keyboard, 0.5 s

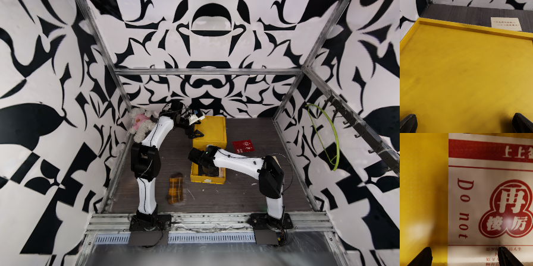R 60 796 361, 7 98 20, 100 -6 -4, 61. L 13 659 565, 82 55 14, 16 1 -99, 89. Camera 894, 1 78 63, 100 -2 0

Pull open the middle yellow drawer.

R> d7 r12 w1 i2
